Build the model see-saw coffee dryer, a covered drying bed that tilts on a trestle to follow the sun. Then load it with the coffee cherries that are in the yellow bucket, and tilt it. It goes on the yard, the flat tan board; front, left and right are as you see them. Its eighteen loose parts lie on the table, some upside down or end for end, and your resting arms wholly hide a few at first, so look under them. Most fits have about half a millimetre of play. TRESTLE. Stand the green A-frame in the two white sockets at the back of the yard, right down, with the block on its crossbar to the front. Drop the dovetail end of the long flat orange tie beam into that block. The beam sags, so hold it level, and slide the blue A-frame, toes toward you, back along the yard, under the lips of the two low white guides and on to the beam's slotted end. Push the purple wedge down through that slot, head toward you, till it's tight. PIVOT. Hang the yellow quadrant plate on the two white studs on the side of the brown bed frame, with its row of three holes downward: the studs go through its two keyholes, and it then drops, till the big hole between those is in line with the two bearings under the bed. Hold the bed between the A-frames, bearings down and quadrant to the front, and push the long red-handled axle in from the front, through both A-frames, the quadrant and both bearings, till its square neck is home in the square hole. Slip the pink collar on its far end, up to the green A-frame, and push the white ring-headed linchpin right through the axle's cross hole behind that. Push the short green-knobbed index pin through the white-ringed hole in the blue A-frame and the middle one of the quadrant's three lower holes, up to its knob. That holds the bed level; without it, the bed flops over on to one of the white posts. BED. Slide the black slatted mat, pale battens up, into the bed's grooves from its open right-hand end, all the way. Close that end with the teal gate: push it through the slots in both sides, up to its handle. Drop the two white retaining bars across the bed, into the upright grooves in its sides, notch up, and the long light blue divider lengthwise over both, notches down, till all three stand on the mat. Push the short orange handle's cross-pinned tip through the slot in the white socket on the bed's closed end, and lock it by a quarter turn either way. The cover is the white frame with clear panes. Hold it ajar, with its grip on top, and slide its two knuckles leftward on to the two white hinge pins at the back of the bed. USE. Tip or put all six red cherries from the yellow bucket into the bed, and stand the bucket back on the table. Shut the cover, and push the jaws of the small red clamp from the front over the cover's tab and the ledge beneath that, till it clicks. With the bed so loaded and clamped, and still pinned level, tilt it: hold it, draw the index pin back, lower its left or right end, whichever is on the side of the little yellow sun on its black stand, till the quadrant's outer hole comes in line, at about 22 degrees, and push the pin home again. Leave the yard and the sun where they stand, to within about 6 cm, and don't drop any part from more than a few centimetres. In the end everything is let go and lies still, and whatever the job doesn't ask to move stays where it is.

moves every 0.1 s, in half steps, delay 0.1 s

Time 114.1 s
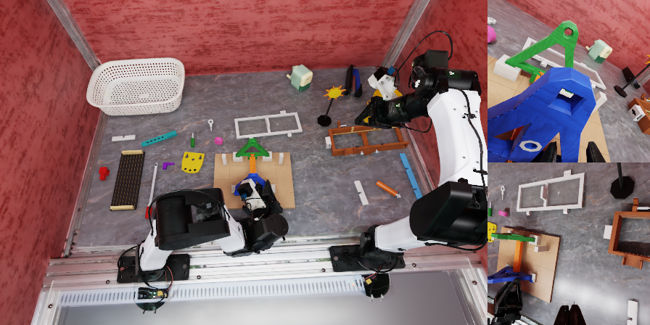C560 R569649370454582533589543517000 L508692346509514599585448500023

L499500490
L497500484
L495500478
L496498474
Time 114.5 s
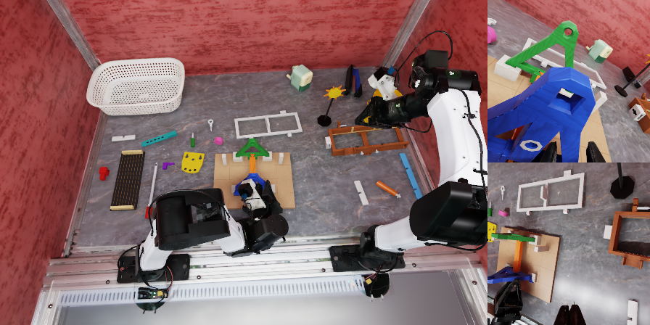C560 R569649370454582533589543517000 L508692345508514599586449500023

L496496474
L494494474
L491488477
L491482477500498492500
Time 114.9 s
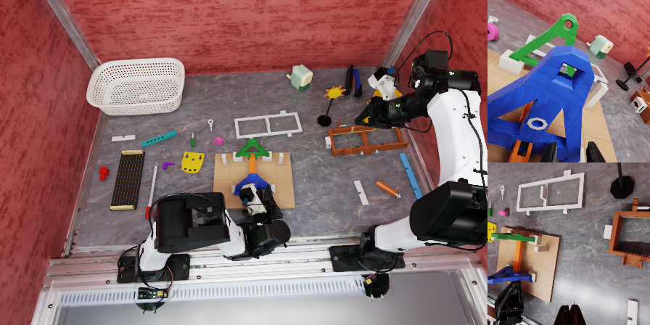C560 R569649369454582533589543517000 L508694342509515599587451500023

L493480480500498492500
L493482480502498492500
L493482482502498492500
L495482482502498492500
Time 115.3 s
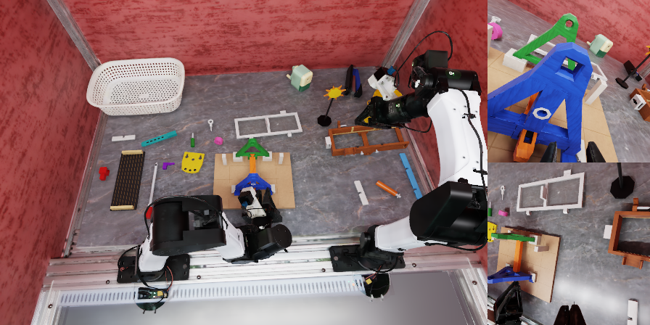C560 R569649369454582533589543517000 L508694339509515598588452500023

L495478480503498490500
L497472478503498488500
L504462472503500484500
L508454468505500480500
